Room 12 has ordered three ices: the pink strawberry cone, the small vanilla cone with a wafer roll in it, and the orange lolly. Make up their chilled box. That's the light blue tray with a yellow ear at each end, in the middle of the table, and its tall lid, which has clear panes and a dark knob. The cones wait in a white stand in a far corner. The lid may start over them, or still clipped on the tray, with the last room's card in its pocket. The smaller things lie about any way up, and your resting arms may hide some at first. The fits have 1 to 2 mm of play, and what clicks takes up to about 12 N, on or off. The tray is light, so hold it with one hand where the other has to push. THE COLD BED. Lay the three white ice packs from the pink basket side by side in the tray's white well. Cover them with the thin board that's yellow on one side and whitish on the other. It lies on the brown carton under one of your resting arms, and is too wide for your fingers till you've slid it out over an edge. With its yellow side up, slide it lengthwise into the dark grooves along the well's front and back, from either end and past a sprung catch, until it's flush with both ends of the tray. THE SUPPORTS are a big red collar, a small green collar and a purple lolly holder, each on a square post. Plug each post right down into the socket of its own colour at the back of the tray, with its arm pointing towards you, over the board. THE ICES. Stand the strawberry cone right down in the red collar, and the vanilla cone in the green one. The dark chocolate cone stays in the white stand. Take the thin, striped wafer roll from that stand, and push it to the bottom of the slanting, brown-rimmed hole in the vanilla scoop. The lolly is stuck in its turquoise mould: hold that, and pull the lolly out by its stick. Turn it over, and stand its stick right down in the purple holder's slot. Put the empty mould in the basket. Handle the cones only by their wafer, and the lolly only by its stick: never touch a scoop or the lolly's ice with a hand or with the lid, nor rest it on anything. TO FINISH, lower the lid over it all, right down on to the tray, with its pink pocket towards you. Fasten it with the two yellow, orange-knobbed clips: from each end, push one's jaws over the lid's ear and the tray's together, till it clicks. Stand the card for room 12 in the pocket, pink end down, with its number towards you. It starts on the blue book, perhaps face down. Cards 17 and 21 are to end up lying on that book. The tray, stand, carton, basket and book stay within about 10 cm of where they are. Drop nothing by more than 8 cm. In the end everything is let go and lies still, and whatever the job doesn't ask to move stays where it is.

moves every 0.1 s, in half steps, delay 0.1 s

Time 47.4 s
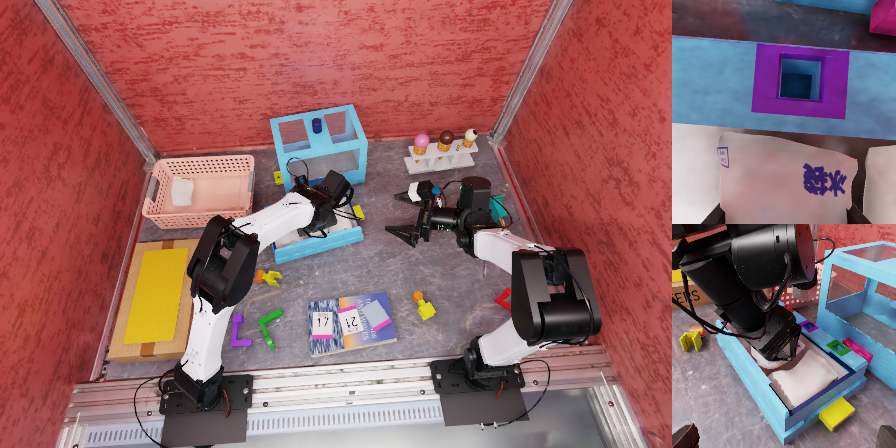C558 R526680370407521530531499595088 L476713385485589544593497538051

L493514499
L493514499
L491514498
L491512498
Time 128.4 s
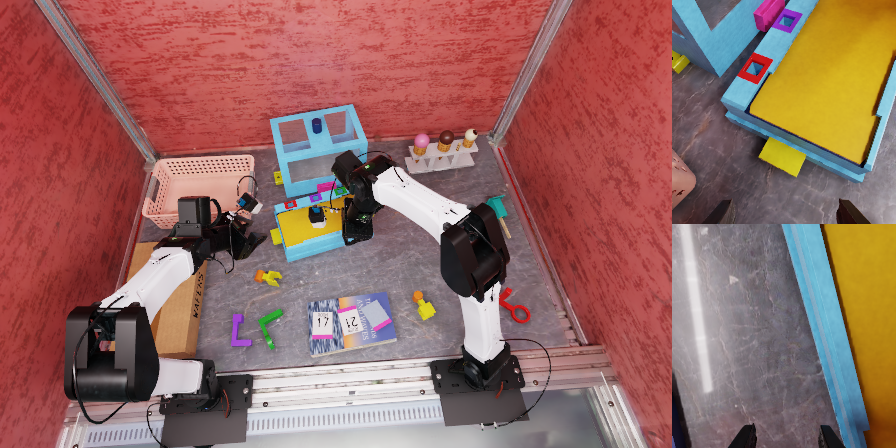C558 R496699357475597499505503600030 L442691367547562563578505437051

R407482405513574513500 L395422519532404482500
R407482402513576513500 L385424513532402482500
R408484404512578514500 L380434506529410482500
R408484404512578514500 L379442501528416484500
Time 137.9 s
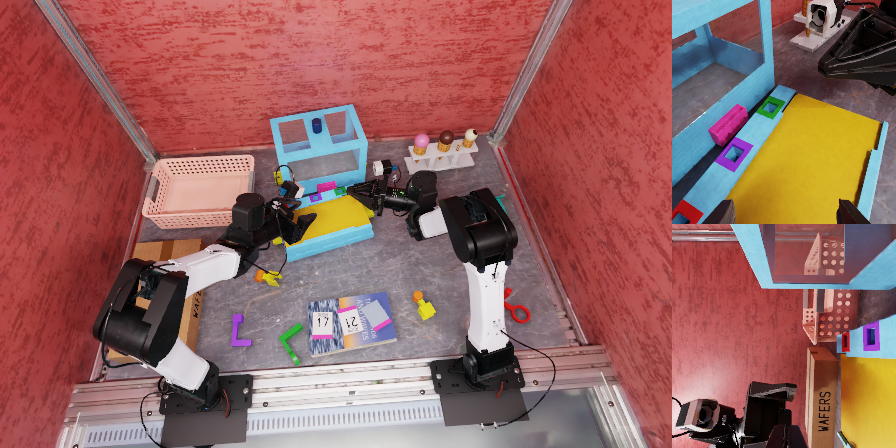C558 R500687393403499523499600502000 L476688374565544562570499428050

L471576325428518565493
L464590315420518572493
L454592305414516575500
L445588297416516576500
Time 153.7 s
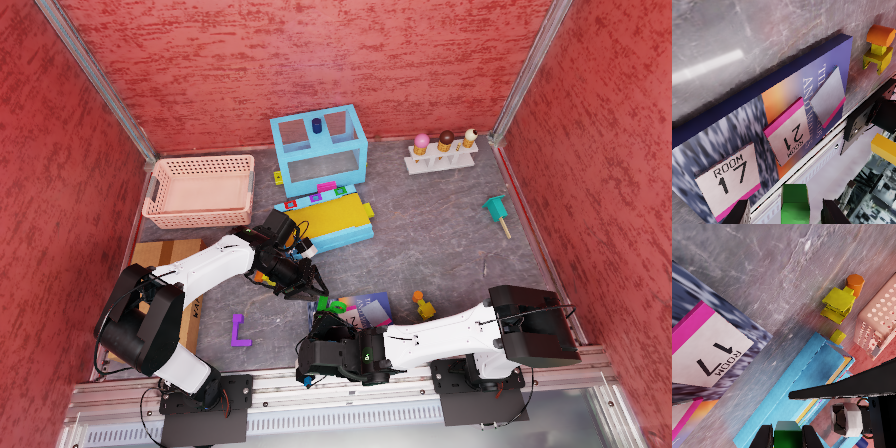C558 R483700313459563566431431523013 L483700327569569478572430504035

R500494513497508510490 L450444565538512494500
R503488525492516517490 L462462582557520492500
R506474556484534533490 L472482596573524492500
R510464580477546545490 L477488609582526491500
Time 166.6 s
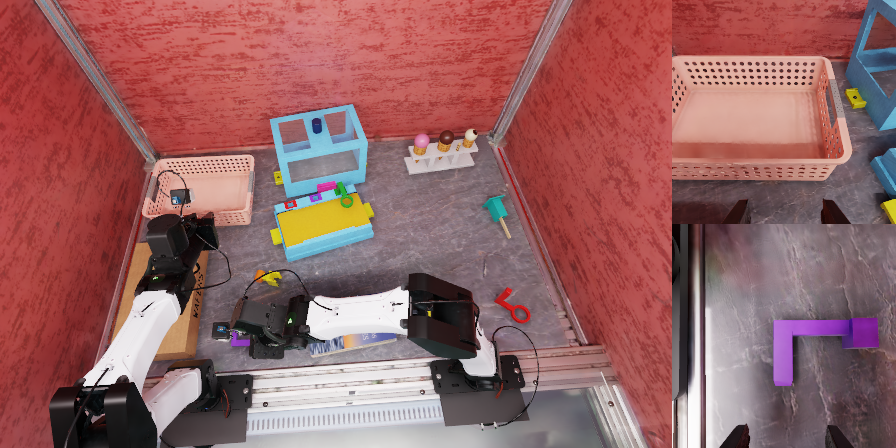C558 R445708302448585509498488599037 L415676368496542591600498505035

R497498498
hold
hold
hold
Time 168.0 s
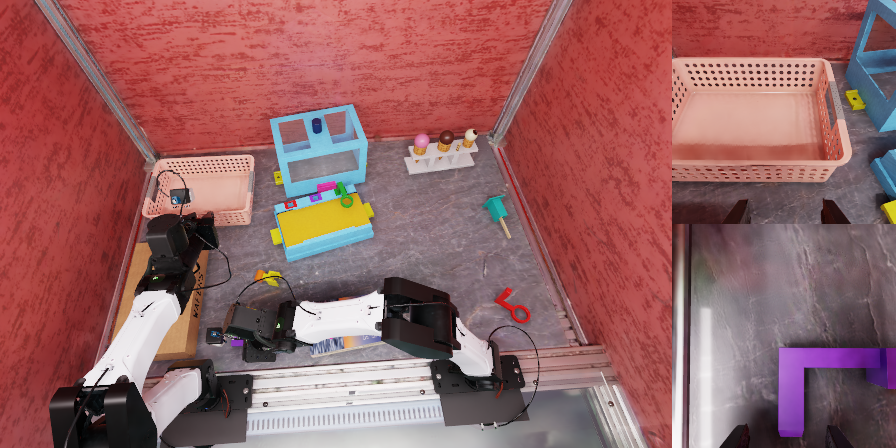C558 R439717302448585508497489599037 L415676368496541591600498505035

R493512509
R493514509
R491514508
R494510508
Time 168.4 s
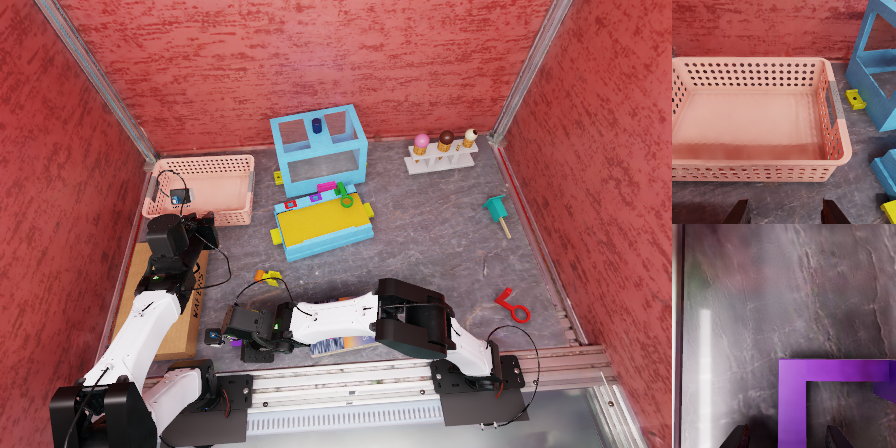C558 R438719302448585508497489599037 L415676368496541591600498505035

R498506506
R499500507
R501500506
R501500506
R501500506
R501500506
hold
R500500503500500500493
R502500501500500500493
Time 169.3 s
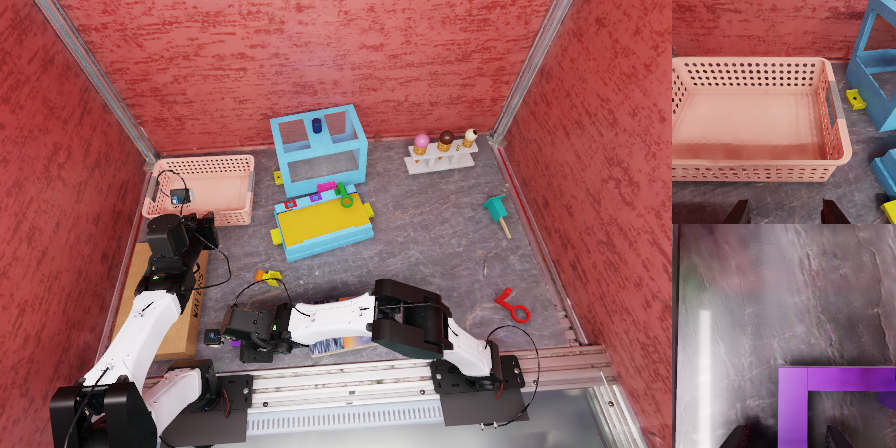C558 R438720302448585507497489599035 L415676368496541591600498505035

R502502501500500500486
R500500503500500500486
R502502501500500500486
R502502501501500498488
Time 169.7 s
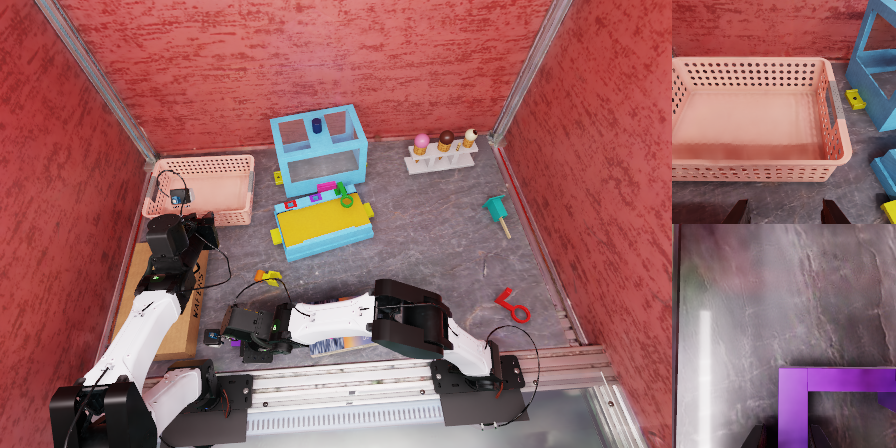C558 R437720302448585507496489599018 L415676368496541591600498505035

R502502501501500498490
R502502501500502497491
R502502501500502497495
R502502501500502497495
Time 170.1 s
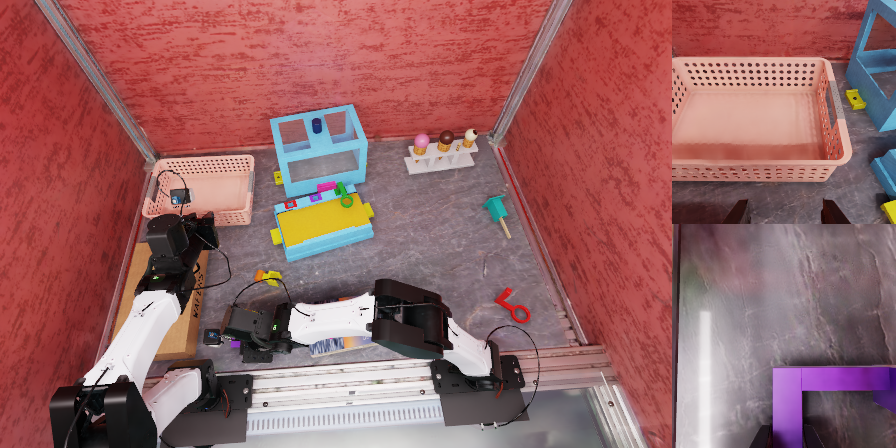C558 R437720302448585507496489599013 L415676368496541591600498505035

R504482501501500498495 L508502496492496494500
R506462502 L515506491486490489500
R535438505513498503490 L525512484472480475500
R565416508525494510490 L531524474457472463500
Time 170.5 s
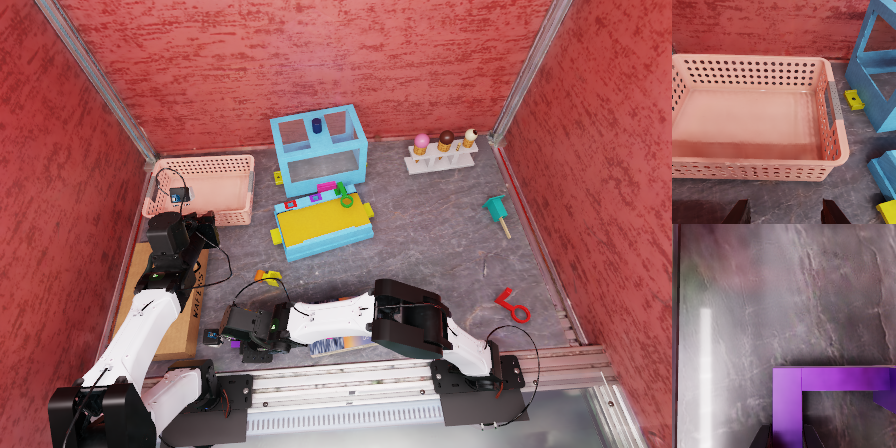C558 R438719302450586507496489599013 L417675368496545589600494508035

R609412523549490519490 L530538465445462456500
R625412539568486527490 L529550454438456453500
R615422558586488530490 L529562444431454452506
R596426569596490531490 L527564437428452450506
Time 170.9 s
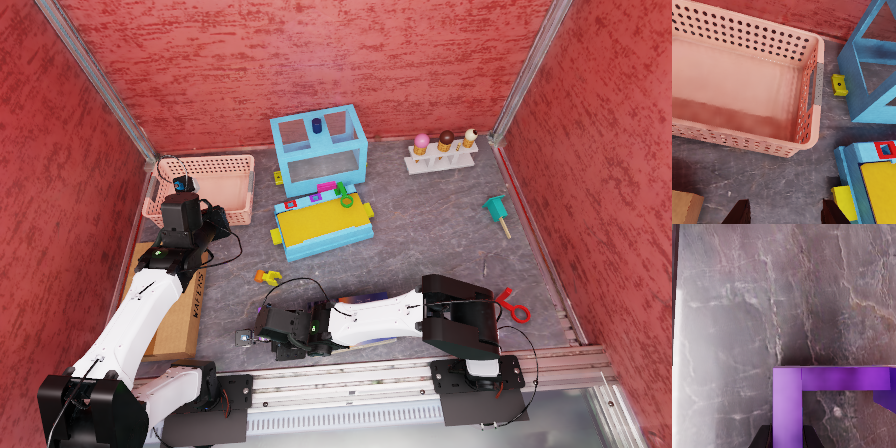C558 R459712306447582522493470595013 L423675367496561579595478522036

R564424590601498527490 L528560433426450451505
R546416603604504524490 L533556429426452451500
R514410614602512517490 L540554427428454450500
R499410617600520513490 L540550424427454447500
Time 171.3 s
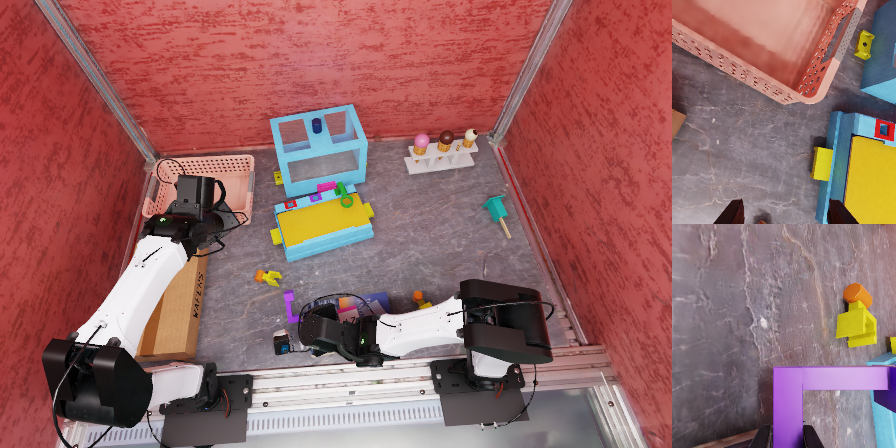C558 R472709317441562551490431572014 L428679363499583556580467550041

R477418612587524510490 L544546423427456447500
R474440602573528505490 L548542421427456447500
R474448577556524504490 L550538422427456447506
R472440557542520508490 L548534423426456446506
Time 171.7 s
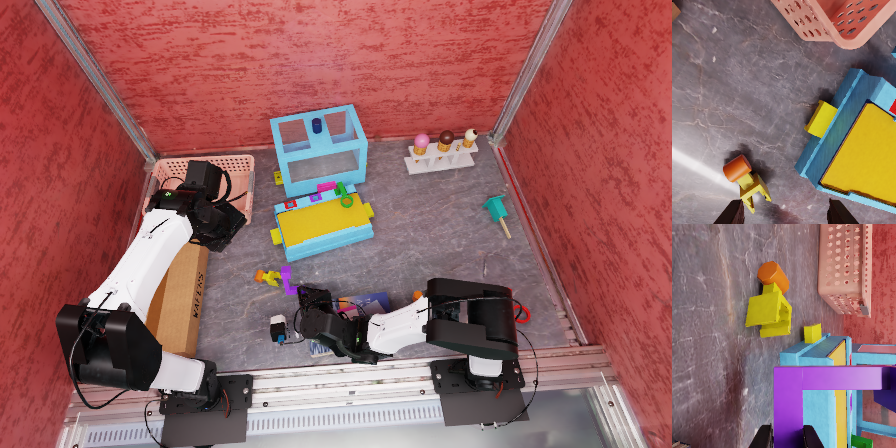C558 R469705334448537577492408538014 L435685357514595528556469576043

R483440535528514512490 L550528425426456446505
R494452521518510512490 L553524424426458446500
R503466512511508509490 L556518427427458447500
R504476508507506508490 L557514425427458447500
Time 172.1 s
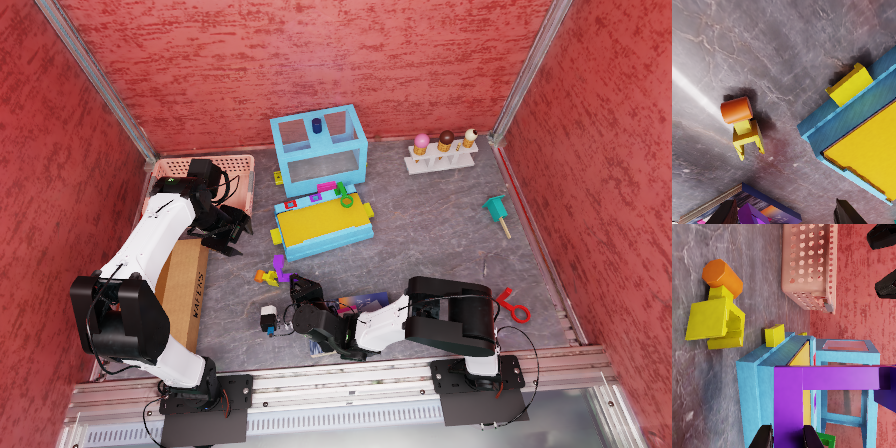C558 R466700337450527582495404529014 L441689353535594506533482593048

R504480508505506507490 L557510428428458445500
R502482507504506508490 L558508431427458444500
R503484505505504507490 L555508431430462449500
R502488504503504505490 L549510432432466454500
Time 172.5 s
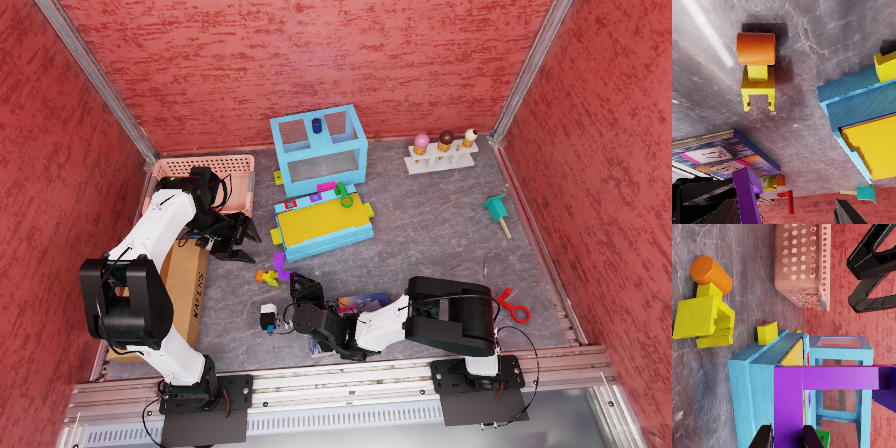C558 R466699338451525583497404527014 L447691348557582493512500599048

R502492501 L542502438443474462500
L532498447450478470500
L525496453461486479500
L518496455466490485500
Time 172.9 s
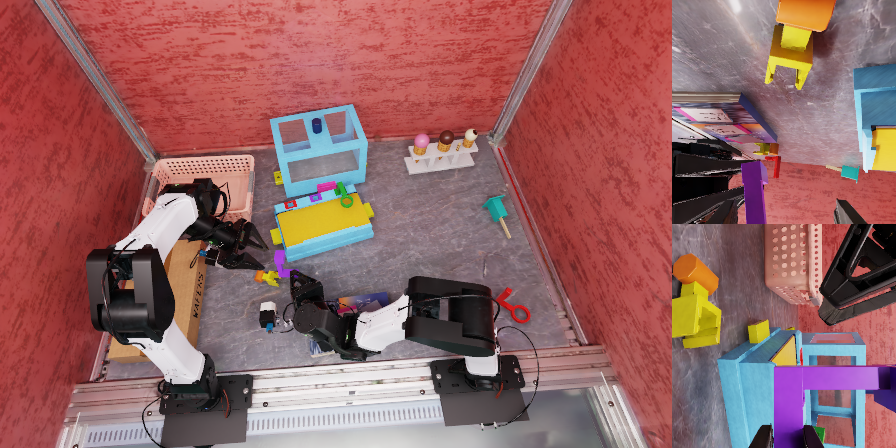C558 R467698338452523584499403526014 L451692346568572488504513599048

L512496459469494491500
L510498459471494492500
L510498459472496493500
L507498459472496493500
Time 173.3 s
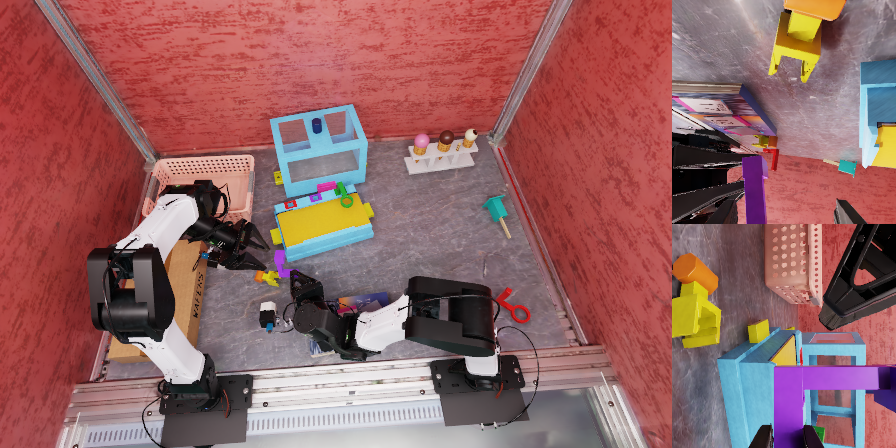C558 R467698338452523584499403526014 L452692345570570488503515599048

L507498462474496494500
L504498470480498497500
L502498478486498499500
L500498487493500499500
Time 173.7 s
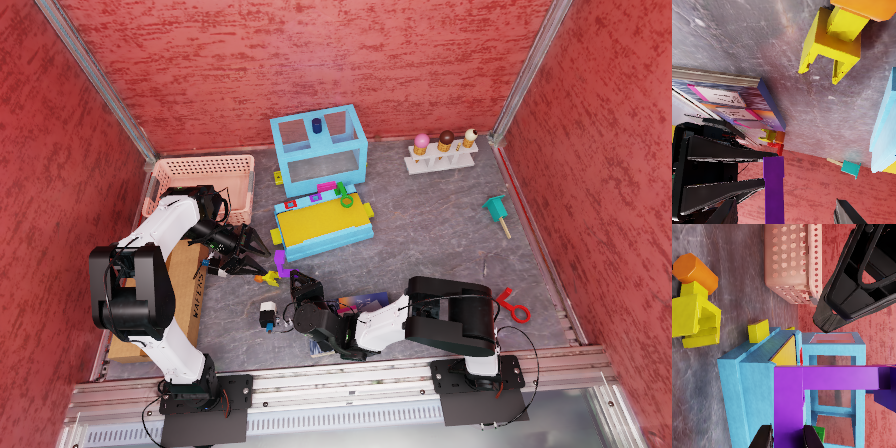C558 R467698338452523584499403526014 L453692341572567482502524597048

L501500493
hold
hold
hold
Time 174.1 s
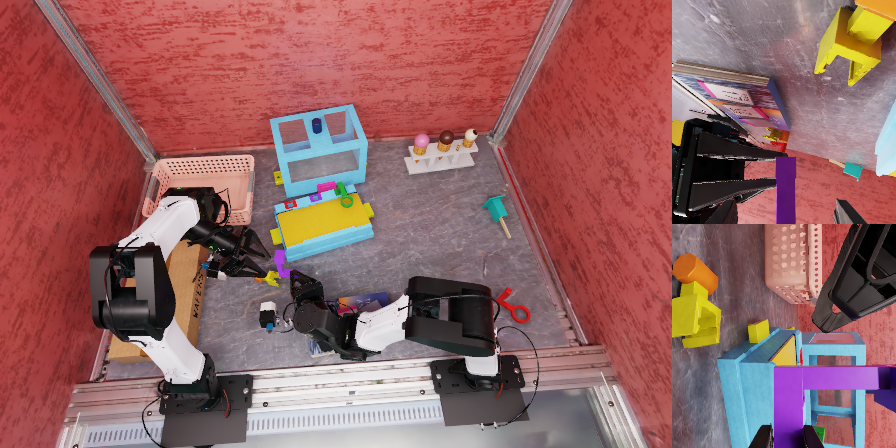C558 R467698338452523584499403526014 L453692340572567481502526596048

hold
L513508500500504500500
L527516496498506499500
L533522493498506499500
L537526496
L527520504
L521516509507500498500
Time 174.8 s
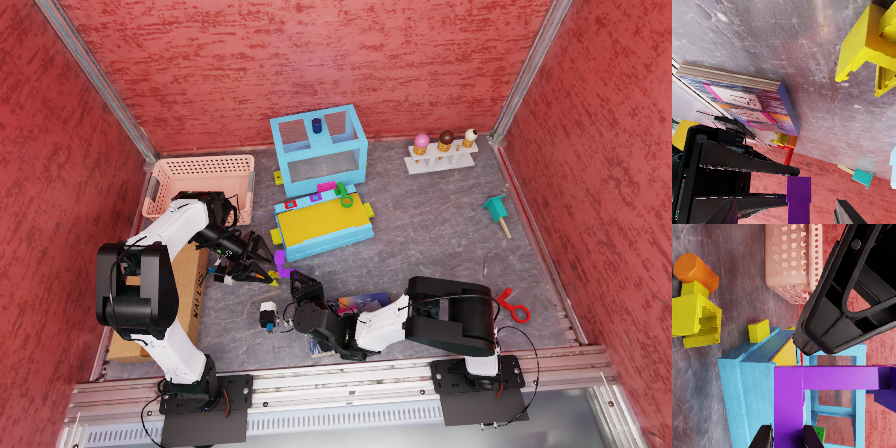C558 R467698338452523584499403526014 L457695337571566476504530595048

L520514511507500498500
L519514508507500498500
L517510508506500499500
L517510508506500499500
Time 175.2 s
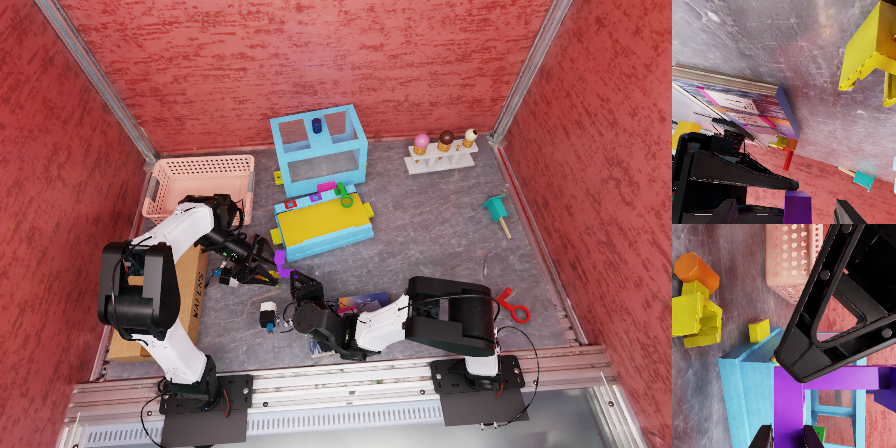C558 R467698338452523584499403526014 L459698337572565476504530595048

L517510508508500499500
L518512507507502498500
L515506507507502498500
L511500512508500499500
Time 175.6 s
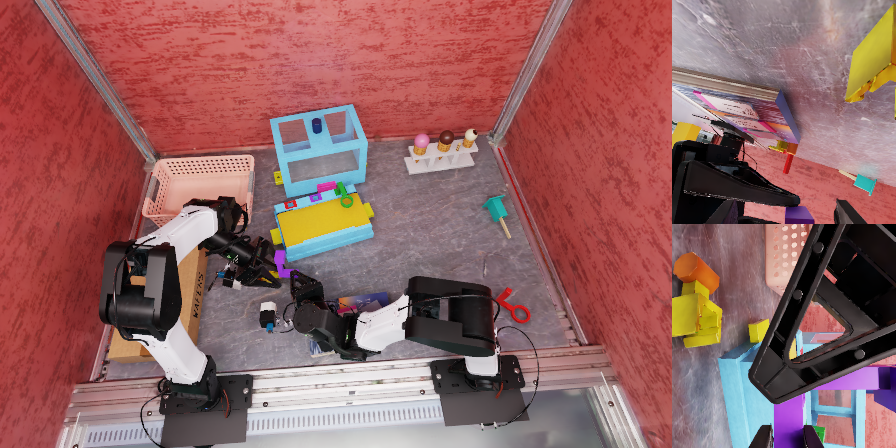C558 R467698338452523584499403526014 L461699337572565476504530595048

L507500511506500499500
L505500509506500499500
L507498508506502499500
L507498508506502499500
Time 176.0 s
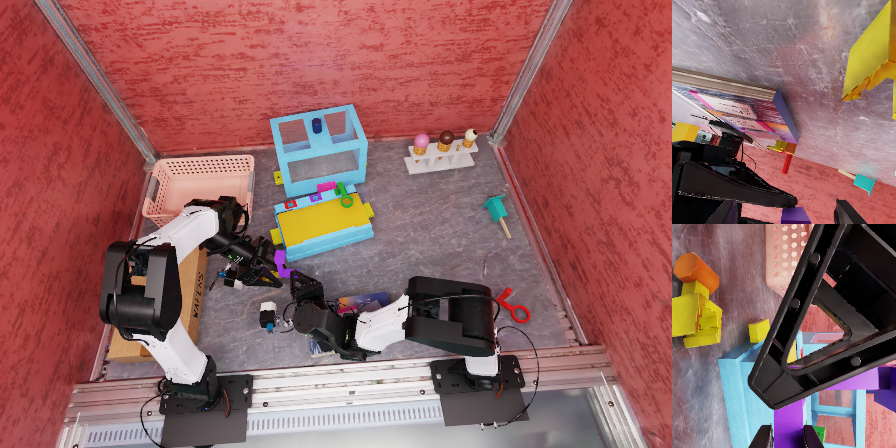C558 R467698338452523584499403526014 L461699337572566477504530595048

L505498507506502499500
L502498507
L501498506
L502498504
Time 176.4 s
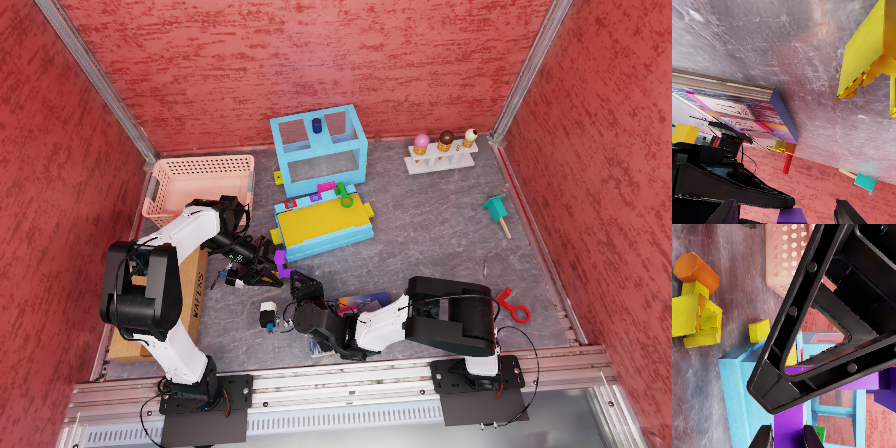C558 R467698338452523584499403526014 L462699337572566477505528596048

L502498504
L500498503
hold
hold
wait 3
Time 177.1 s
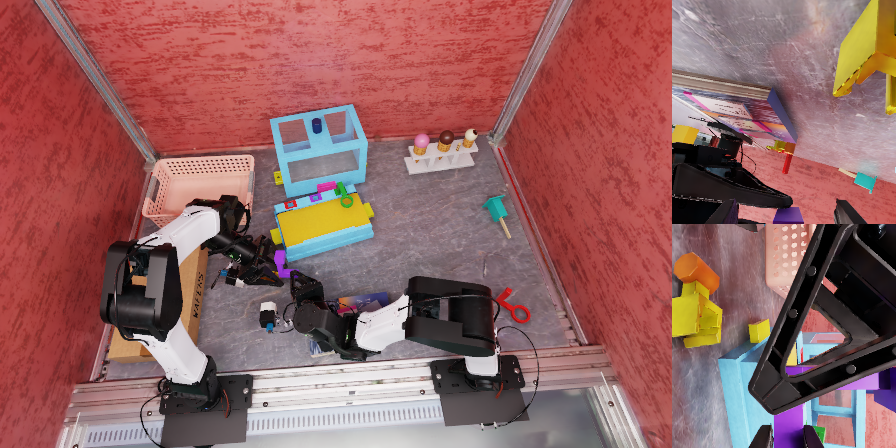C558 R467698338452523584499403526014 L462699338572566477505528596048

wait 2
L500498500500500500493
L500498500500500500493
L500500500500500500486
L498500499500500500486
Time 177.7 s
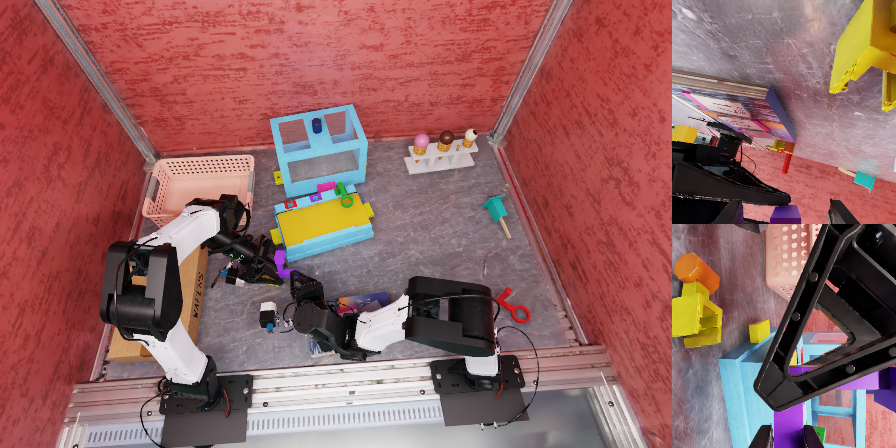C558 R467698338452523584499403526014 L462699338572566478505527596037

L498500499500500500486
L500500497500500500486
L500500497500500500486
L500500497500500500488
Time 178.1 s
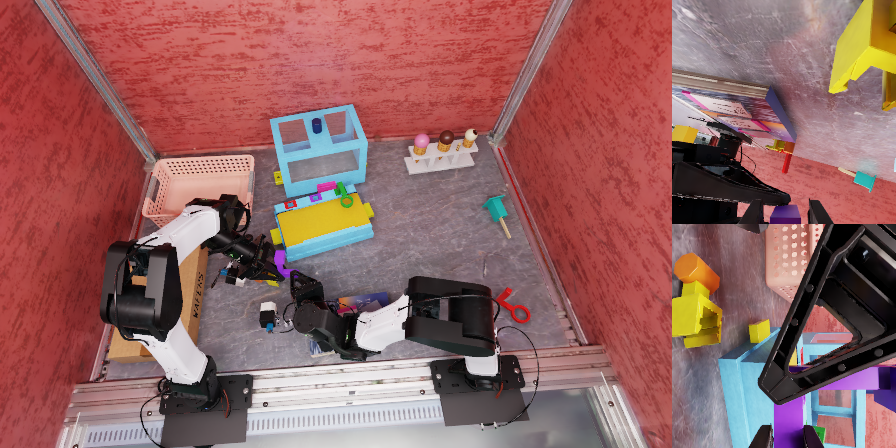C558 R467698338452523584499403526014 L462699338572566478505527596016

L500500497500500500490
L501500498500500500491
L500500497500500500492
L498500499500500500495
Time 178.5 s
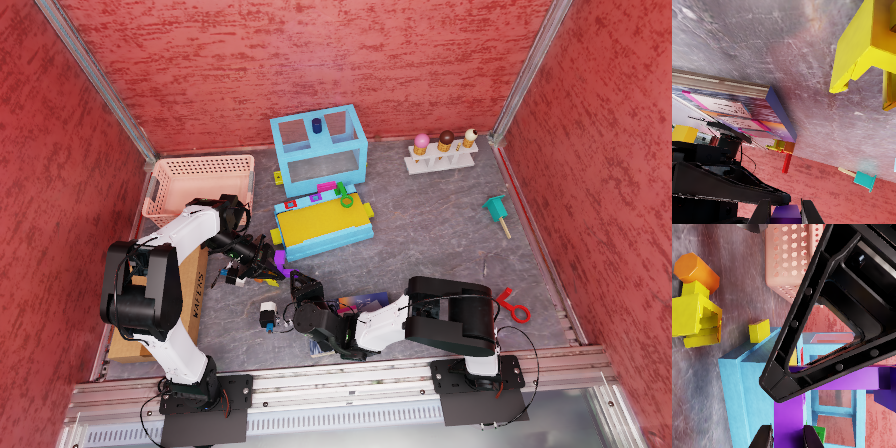C558 R467698338452523584499403526014 L462699338572566478505527596013

hold
hold
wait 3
R500500500500500500523
R500500500500500500523
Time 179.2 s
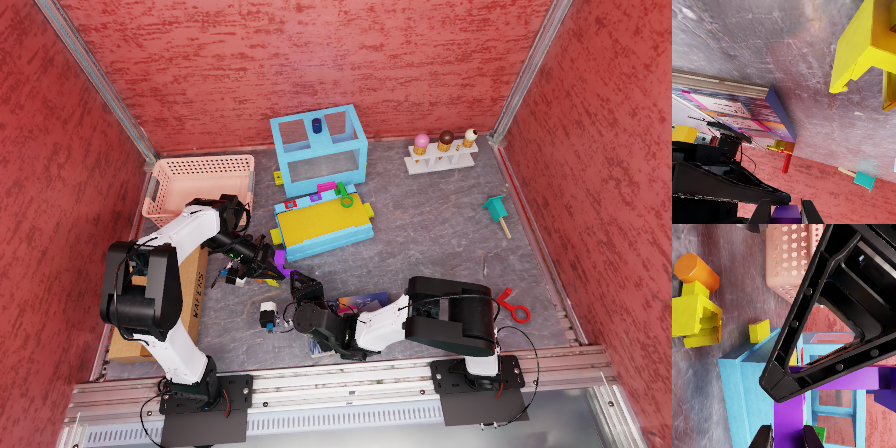C558 R467698338452523584499403526018 L462699338572566478505527596014

R500500500500500500518
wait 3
R505496484
R513494467499498502500
R526488452
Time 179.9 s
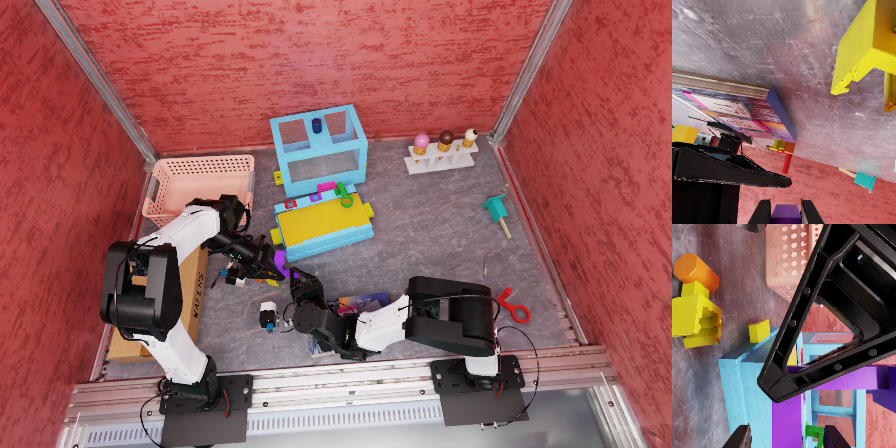C558 R467697337451523584500404526035 L462699338572566478505527596013

R536488442
R536490452 L502496507508506506490
R532496467501506496500 L505492517514512514490
R524504486499508494500 L508482537527524527490
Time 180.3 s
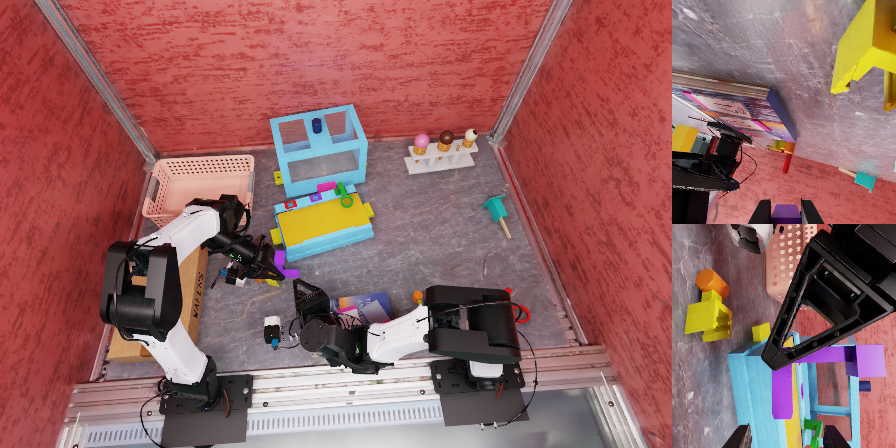C558 R470694328448523582501404527035 L462699338571567477506526596013

R519510495501506493500 L511472560540532540490
R517510501501506493500 L510472577548538549490
R513508500501504496500 L505482583549540554490
R513506500 L502496591547542560490
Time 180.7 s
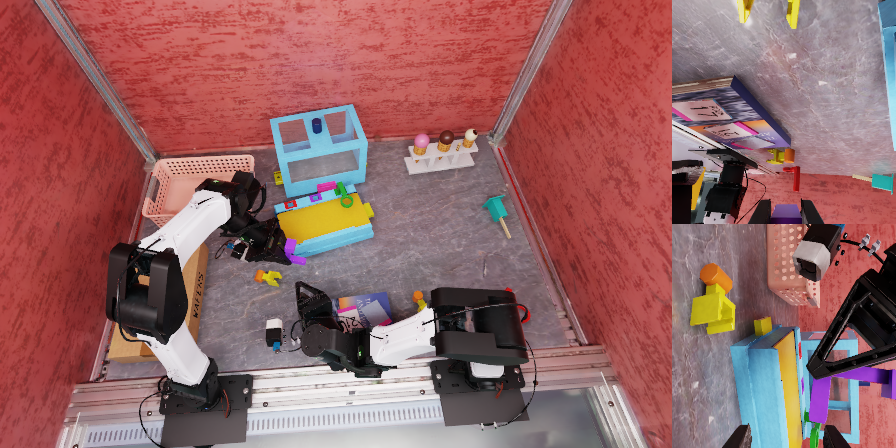C558 R471694328450524583500404527035 L468691348555582485522503597013

R510506500 L499502597548542564490
R508504499 L499502607552544567490
R504502498 L498500611554544566490
L499500620558544569490
